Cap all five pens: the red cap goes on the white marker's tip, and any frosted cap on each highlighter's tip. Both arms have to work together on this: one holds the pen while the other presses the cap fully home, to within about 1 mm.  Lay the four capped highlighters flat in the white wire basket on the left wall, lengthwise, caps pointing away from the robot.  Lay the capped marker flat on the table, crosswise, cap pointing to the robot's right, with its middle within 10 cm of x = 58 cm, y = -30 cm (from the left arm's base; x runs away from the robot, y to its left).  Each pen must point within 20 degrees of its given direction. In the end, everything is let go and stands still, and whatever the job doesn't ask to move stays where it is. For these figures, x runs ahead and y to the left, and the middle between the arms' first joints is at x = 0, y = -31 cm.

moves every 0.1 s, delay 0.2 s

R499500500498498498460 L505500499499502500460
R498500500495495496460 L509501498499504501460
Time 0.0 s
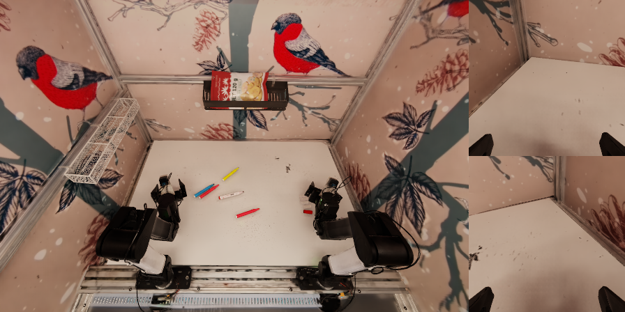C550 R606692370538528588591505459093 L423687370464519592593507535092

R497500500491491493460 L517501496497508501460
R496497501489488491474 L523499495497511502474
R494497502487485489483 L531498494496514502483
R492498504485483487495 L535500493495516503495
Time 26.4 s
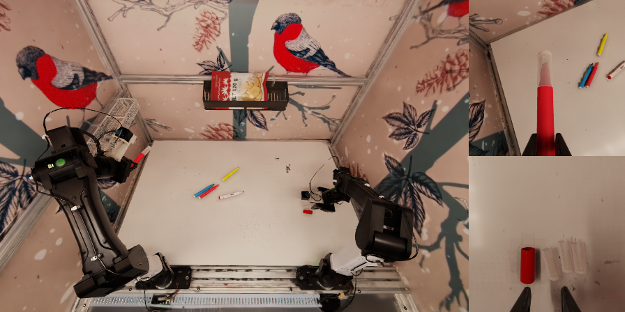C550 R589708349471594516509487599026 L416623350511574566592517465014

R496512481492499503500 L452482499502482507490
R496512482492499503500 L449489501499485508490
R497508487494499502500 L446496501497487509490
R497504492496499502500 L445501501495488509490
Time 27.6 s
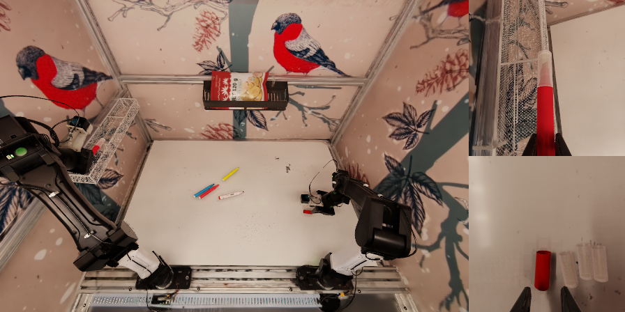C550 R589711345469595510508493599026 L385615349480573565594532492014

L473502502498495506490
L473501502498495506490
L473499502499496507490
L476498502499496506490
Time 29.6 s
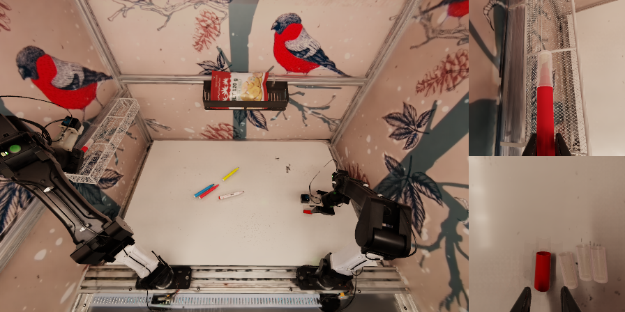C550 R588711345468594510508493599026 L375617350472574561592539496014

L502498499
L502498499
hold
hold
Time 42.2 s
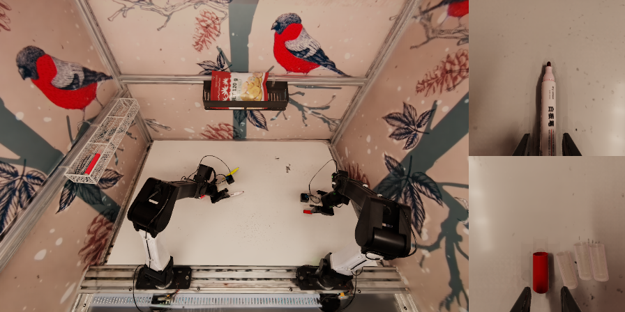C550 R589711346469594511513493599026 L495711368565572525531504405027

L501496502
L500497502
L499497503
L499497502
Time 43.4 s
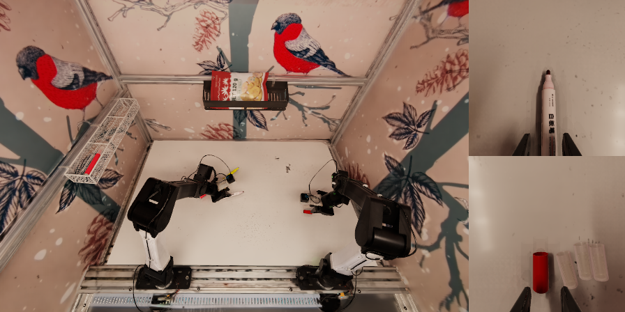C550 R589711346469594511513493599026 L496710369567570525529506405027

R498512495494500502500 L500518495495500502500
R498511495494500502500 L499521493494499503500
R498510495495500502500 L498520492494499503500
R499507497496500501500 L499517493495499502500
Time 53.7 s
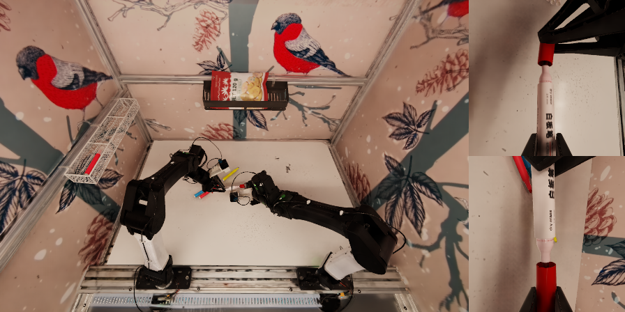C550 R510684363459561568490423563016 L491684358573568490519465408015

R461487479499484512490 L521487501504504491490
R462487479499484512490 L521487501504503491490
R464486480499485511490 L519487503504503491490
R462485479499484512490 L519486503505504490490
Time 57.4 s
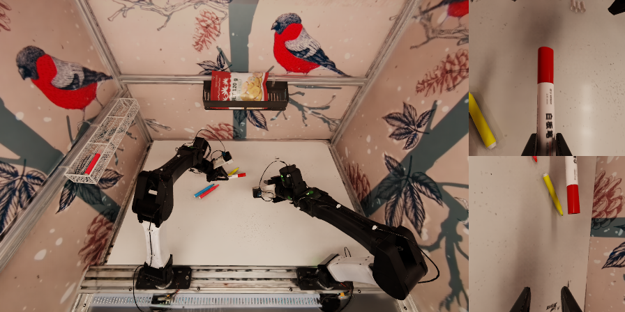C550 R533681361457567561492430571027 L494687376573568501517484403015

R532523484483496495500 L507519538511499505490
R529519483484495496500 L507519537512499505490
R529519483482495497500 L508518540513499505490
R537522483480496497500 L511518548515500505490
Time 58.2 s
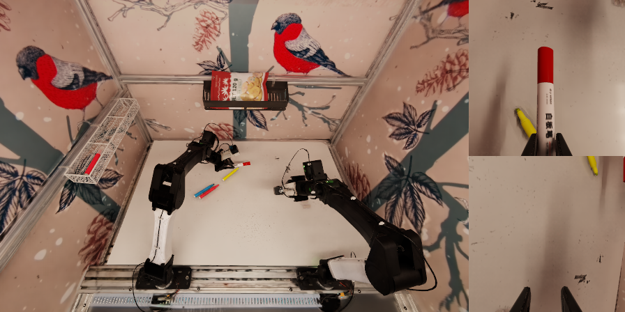C550 R556687360463582545490449585027 L501693398572568515516505401015

R529523480480496499500 L508517540513499505490
R526523477479495499500 L507518536513499505490
R529523475477495500500 L507517537513499505490
R536524476475496500500 L510516544515499505490
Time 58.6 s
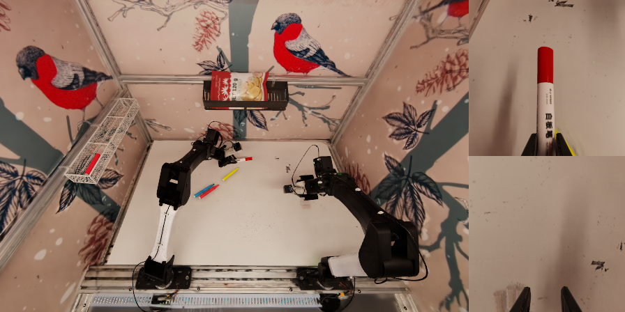C550 R567691359466587535489460591027 L504697409571567522516516403015

R540527475474497499500 L508523537512499505490
R536527471473495500500 L505529527508499505490
R531526470474495500500 L502530519504499505490
R522522471477496501500 L501523515504498505490
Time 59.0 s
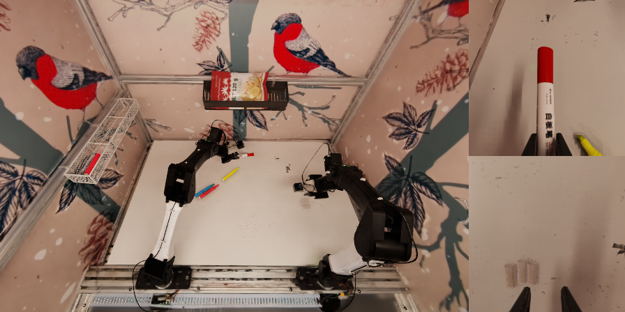C550 R579694359469592525490471595027 L508699418571565529515526405015

R511525471482496502500 L500521510502498505490
R502527472485496502500 L498520505501498504490
R499530473486497503500 L499521505500498504490
R499532473486498503500 L498524503500498504490
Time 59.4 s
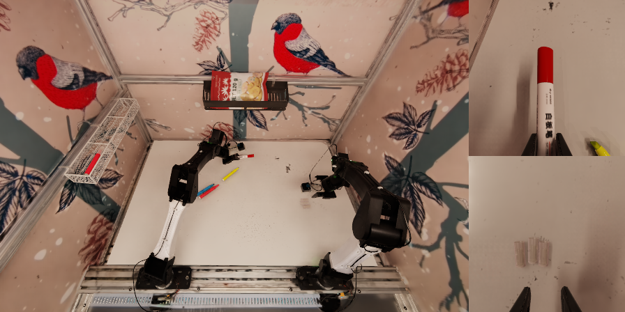C550 R589699358471595514488482598027 L508706422569566530514528405015

R499532474486498503500 L498524503500498504490
R498528475487498503500 L498521504500499504490
R498526475488499503500 L498521503500499504490
R498526474487499503500 L498522503500499504490
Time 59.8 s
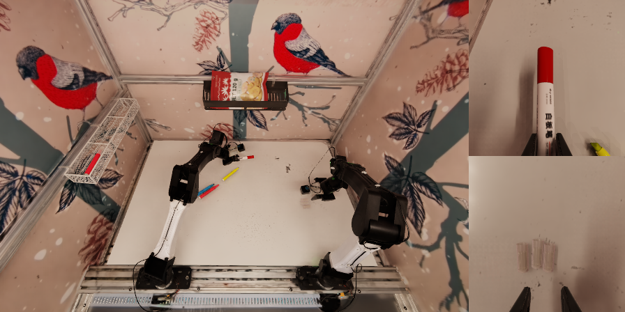C550 R589703358471595511487484598027 L508708422569567529514527405015

R498526474487499503500 L498520502499498504490
R498526474487499503500 L498518502500498504490
R497523473487499503500 L498516503500498504490
R497519473487499503500 L498515503500498503490
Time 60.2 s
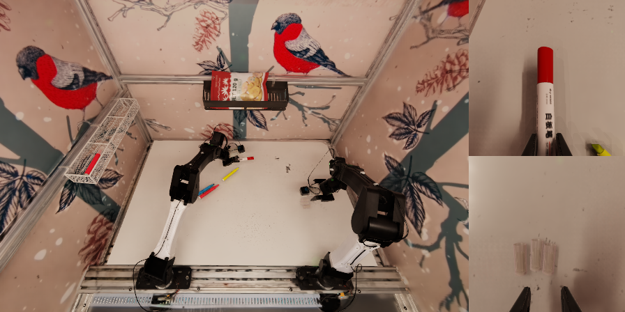C550 R589706358471595512486484598027 L508711421569567528513526404015

R496517472487499504500 L498515503500498503490
R496517472487499504500 L498514503500498503490
R496517472487499504500 L498514503500498503490
R495517471486499504500 L499512503501498503490
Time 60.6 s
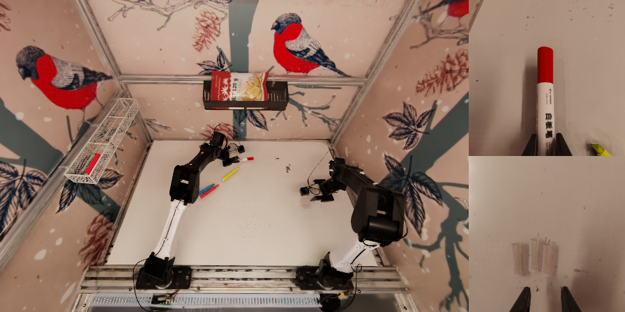C550 R590707358471595512486484598027 L508712421568567528513526404015

R495514474488499503500 L500507503
R496507481491500503500 L500501503
R497502489495500502500
R499500495
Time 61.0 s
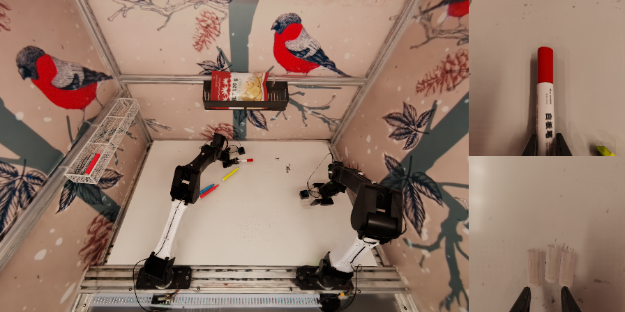C550 R589711354470595505486490599027 L508715422566569528514526404015

R498500498
L499500498
hold
L499499498
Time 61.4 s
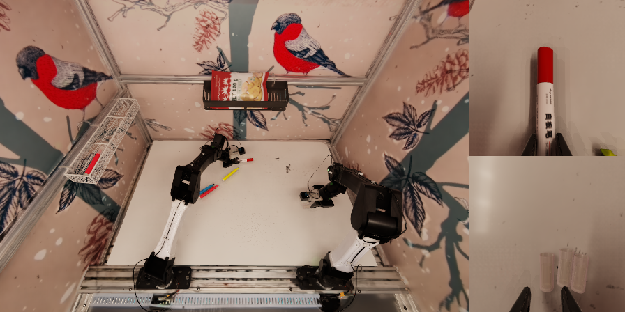C550 R589712351468595501486495599027 L508715423566569530514528405015

L499499498
L499499498
L499498498498500500514
L499496498499500500512
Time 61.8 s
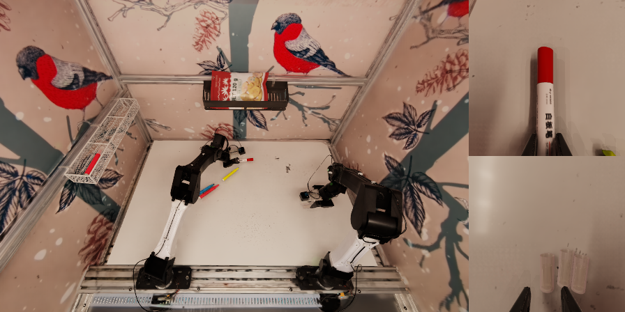C550 R589712351468595501486495599027 L508715423566569530514528405015

L499495498499500500524
L499495497499500500514
L499493498499500500518
L499491498499500500511
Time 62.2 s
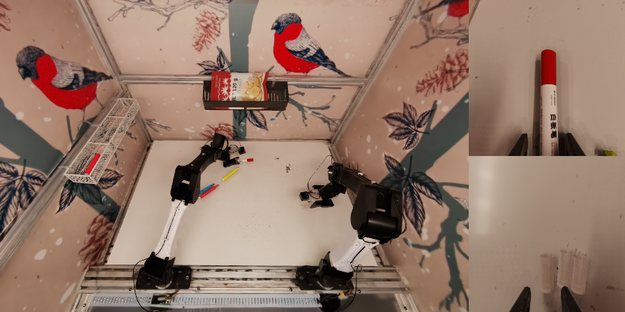C550 R589712351468595501486494599027 L508715423567568531514529405032

L499481499501500500507
L500473501502500499500
L500458502505500499500
L501443505509500498500
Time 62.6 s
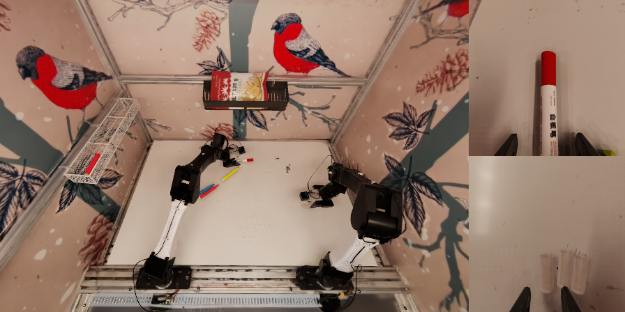C550 R589712351468595501486494599027 L508714423567568530514528405050

L501431506513500496500
L500427505515500496500
L499441502512498496477
L498456502509495496477
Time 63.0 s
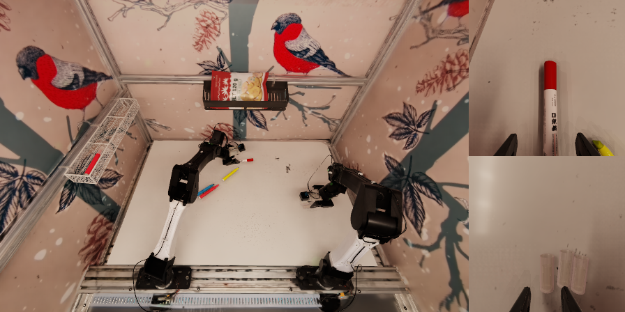C550 R589712351468595501486494599027 L508705422567567532515530406050

L496471498503489495487
L494478494499484495500
L493479491497481494500
L493476491498479493500
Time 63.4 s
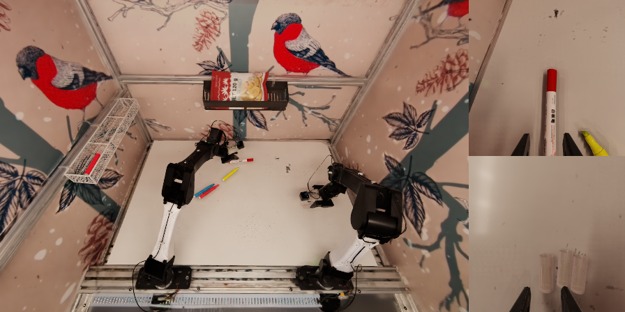C550 R589712351468595501486494599027 L506698419567566536519532407028

R502501500 L493474491499477492500
R503503500499500500500 L492477491498476492500
R502502500 L492479491498476492500
R502501500 L492480492498476492500
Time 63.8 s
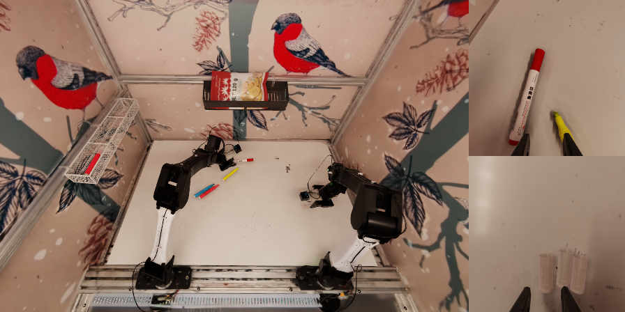C550 R589712351468595501486494599027 L501702409559570539539517410028

R502499501 L492484493497475493500
R502498501 L493486496497475493500
R502498501 L496492502501482494500
R501499500 L499496508504488495500
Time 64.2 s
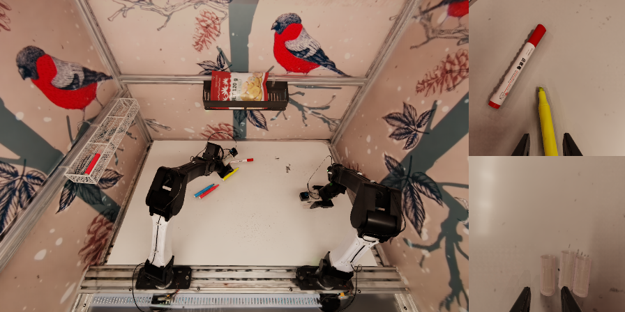C550 R589713351468595500486496599027 L497704401552574544559506420028

R501499500 L501497512507493496500
L502495514508496497500
L503496513508498497500
L504497512507499498500
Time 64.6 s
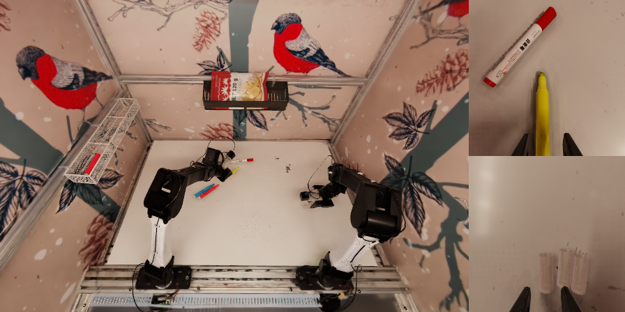C550 R589712351468595500486495599027 L495708399548575546568501427028

L503500511506499498500
L503502510505499499500
L502506509504499499500
L503507508504499499500
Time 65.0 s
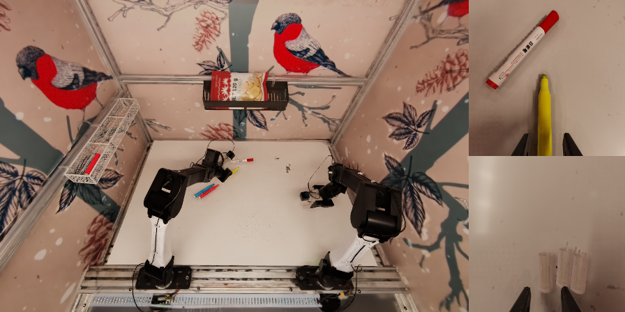C550 R589712351468595500486495599027 L495708400548572549569502428028

L503506508504499499500
L503504508504500500500
L503501509504500500500
L503500509504500500500
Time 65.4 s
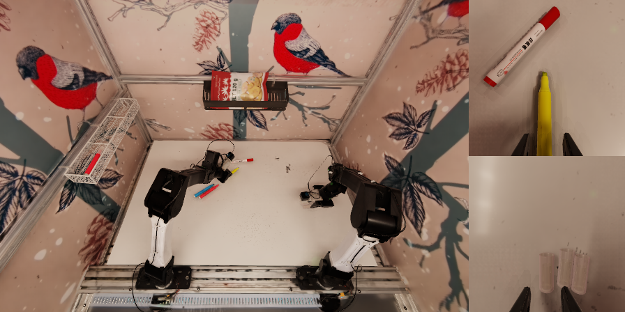C550 R589712351468595500486495599027 L495710399548572550570502429028

L503500509504500500500
L503500509504500500500
L503500508503500500500
L503497507
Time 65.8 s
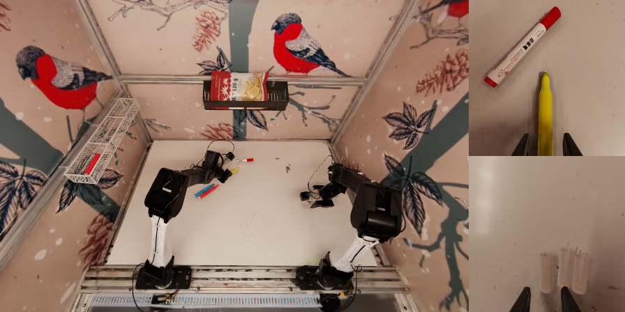C550 R589712351468595500486495599027 L495710400548572550570503429028

L503494506
L502493506
L502494505
L501497502
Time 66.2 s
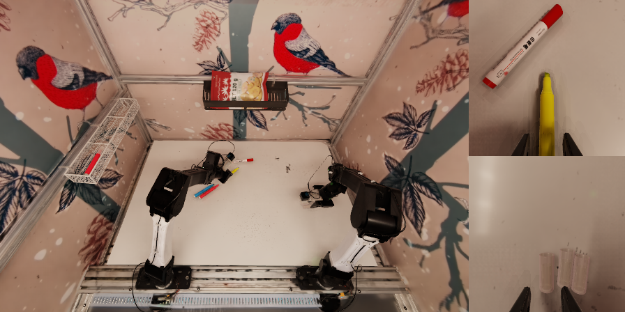C550 R589712351468595500486495599027 L495711401548571551570504429028

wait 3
R500502499499500500500 L499503497
R499504498 L498506495
R499508497497500501500 L498509494498500500500
R499511495495500501500 L497514493497500501500
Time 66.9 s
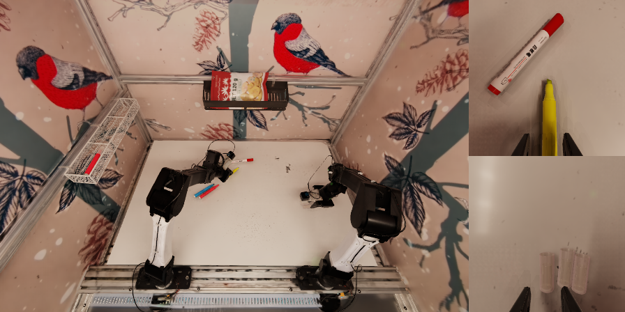C550 R589712351468595500486495599027 L496710402548570552570505429028

R499511495495500501500 L497515492496500501500
R499510495496500501500 L497517491495500501500
R499509496496500501500 L497517491495500501500
R498509496496500501500 L497516491496500501500
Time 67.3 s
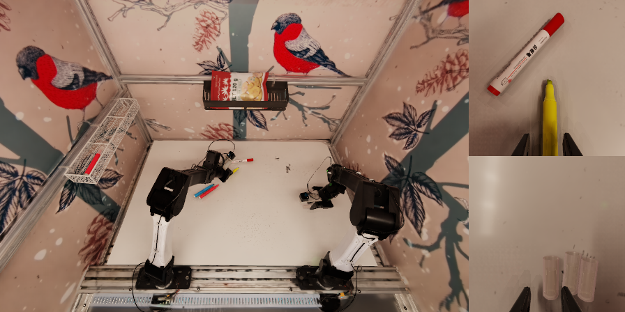C550 R589714350467594497486498599027 L496711402548570552570505429028

R498511495495500501509 L497517491495500501500
R498510495496500501509 L497517491495500501500
R498510495496500501506 L497517491495500501500
R498507496497500501500 L497514492496500501500
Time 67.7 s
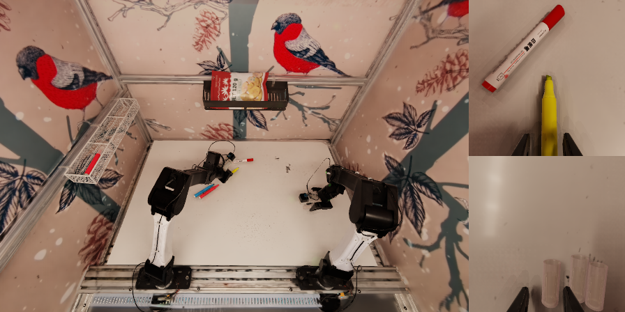C550 R589717349467594494486501599033 L496713402548571551570504429028

R499506496 L497511492497500501500
R499504497 L497509493497500501500
R499504497 L497509493
R499504497 L497509493
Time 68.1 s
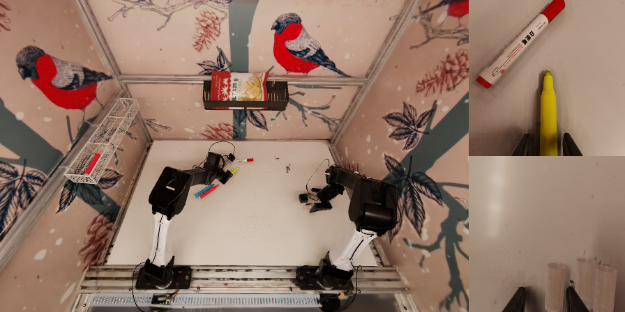C550 R589718349466594492486503599036 L495715401548572550570503429028

R499504497 L497509493
R499504498 L497509493
R499503498 L498508494
R499503498 L498506495
R499503498 L499504497
R499503498 L499504497
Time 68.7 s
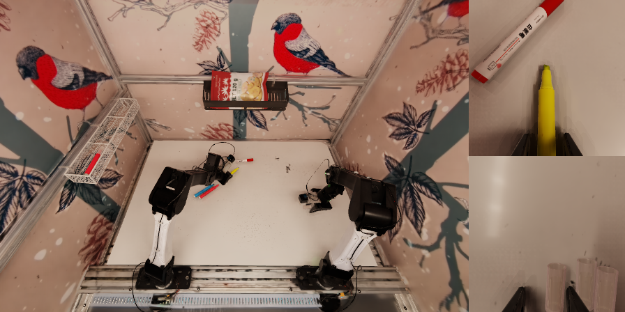C550 R589718349466594492486503599036 L495716400547573549570503429028

R499503498 L499504497
R499503498 L499504497
R499503498 L499504497
R499503498 L499503497
R499503498 L499504497
R499503498 L499503497
R499503498 L499503497
R499503498 L499503497
R499502498499500500464 L499503497499500500473
R499502498499500500464 L499502497499500500473
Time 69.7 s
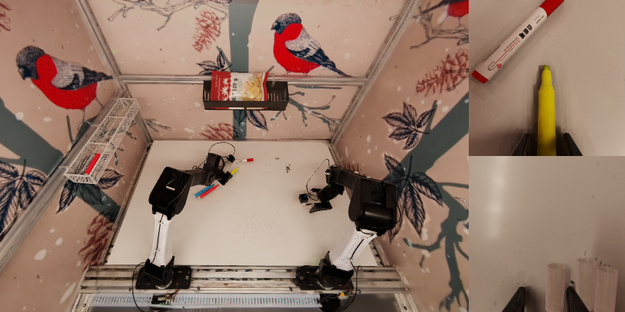C550 R589718349466594492486503599036 L495716400547573550570503429028

R499501497499500500484 L499501497498500500487
R499500497499500500486 L499501497498500500487
R500500498499500500486 L499500497498500500487
R500499498500500500486 L500500497
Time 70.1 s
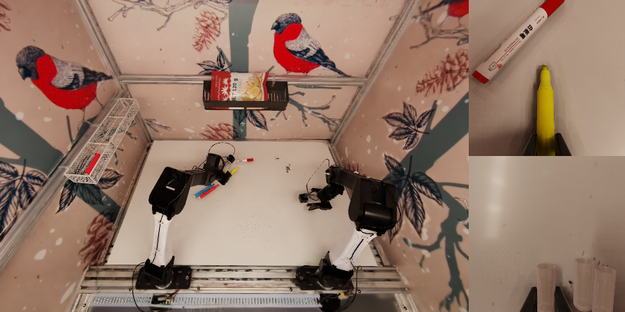C550 R589718349466594493486503599015 L495716400547572550570503429014

R500490501503500499490 L500490499500500499490
R501481503507500498490 L500481500502500498490
R501464509514500496490 L501462502506500497490
R501447514521500494490 L502443503511500496490
R489440519526500495490 L500432498510504494490
R477443518527500497490 L501422496510507492490
R463460514523500500490 L500428491507510491490
R456472514520502503490 L498442484502513491490
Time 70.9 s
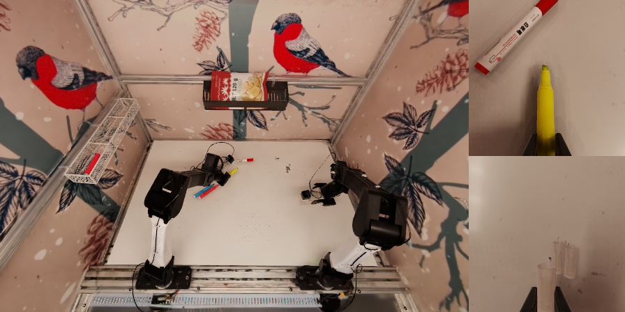C550 R588705353471595510485485598015 L494711396548573549569503428014

R454478516519503505490 L494456479498513492490
R466481517516504505490 L496466483499511494490
R466478519517504505490 L498465482500512493490
R463476521519504506490 L499461480500513493490
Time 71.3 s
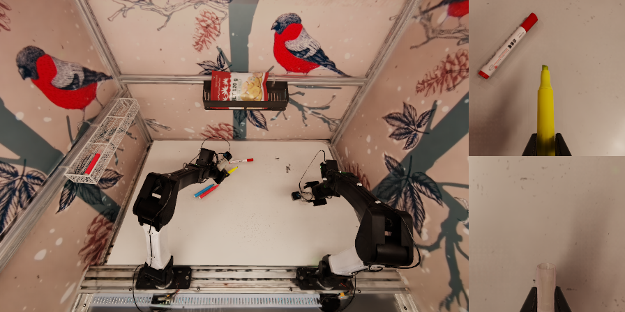C550 R575700353470593521482473595015 L492701390555573541562496422014

R455475519520503506490 L496459477499513492490
R466476519518503505490 L497460483501511493490
R467475521519505505490 L498460484502511492490
R465474522520505506490 L498461483501512492490
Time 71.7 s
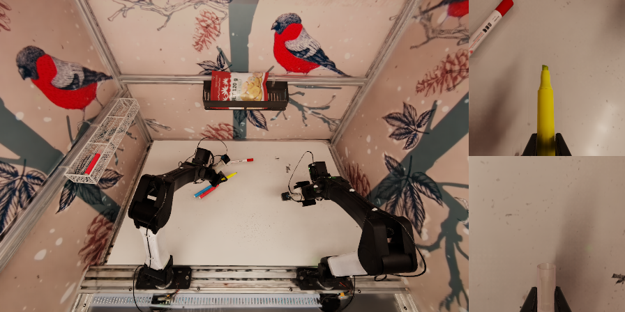C550 R564698355467590530483463591014 L490699382560575528555487417014

R456473521521504506490 L497459481500512492490
R465472521520504507490 L498459488503510492490
R466470524521505507490 L499457489504510492490
R463468524522505508490 L500457488504510491490
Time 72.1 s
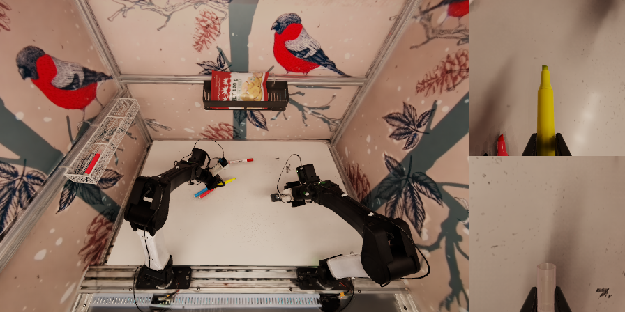C550 R552697356466586537483455588015 L488698374563576516547479414014

R454465523523504508490 L498456486502511491490
R463466522520504509490 L499459491504509492490
R464467523520505509490 L499459490503509492490
R462468523521506510490 L499461487502510491490
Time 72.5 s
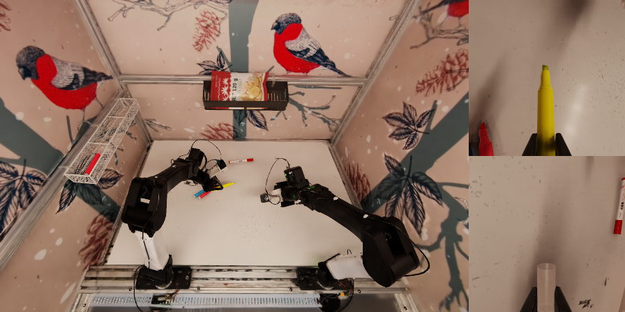C550 R541695358464581546483446582015 L486696368566575506539472412014

R454469522521504510490 L498460485502510491490
R461470520519504510490 L498462489503508491490
R468469520517505510490 L505466493503506492490
R471467519516505510490 L510466498504505492490
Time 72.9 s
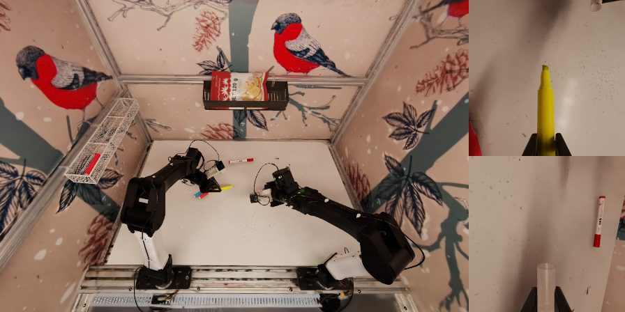C550 R530693360462575554485437576015 L485693363568573497532467411014

R470467517515504510490 L513467502505504492490
R471467516514503510490 L514469503506503492490
R473464517514503510490 L514471502505503493490
R475461518513503511490 L514472502505503493490
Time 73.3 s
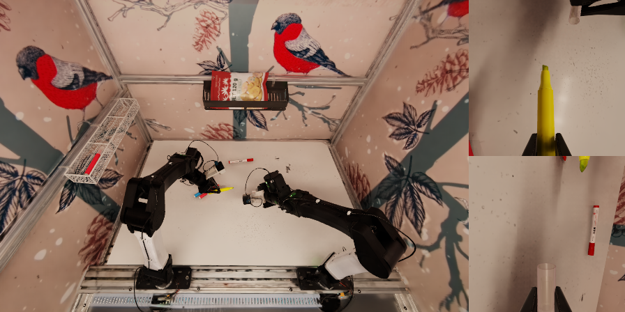C550 R524694361463573558485434573015 L485691360569572493528464411014

R476460518513503511490 L513472503505502493490
R477461517513503511490 L512473504505502493490
R477463516512503511490 L512473505505502493490
R476463515512502511490 L512473505505502493490
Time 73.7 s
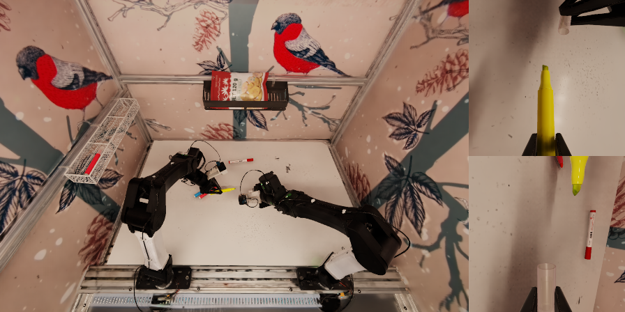C550 R521694361464571560485432572015 L487690359569572491526464411014

R479463516512502511490 L511473506505501493490
R482463516512502512490 L510475505505501493490
R484463516511502512490 L509476506504501493490
R484464515511502511490 L509476506504501493490
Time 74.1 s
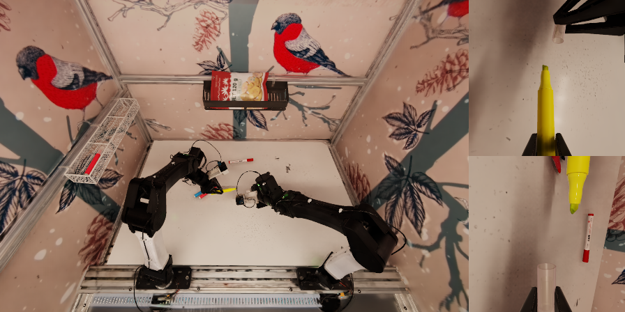C550 R518694361464570561485431571015 L488689359569572490525464410014

R485465514510502511490 L508476506504501493490
R485465514510502511490 L508477506505501493490
R486467513510501510490 L507480504504501494490
R490473510508501508490 L505486502503500496490
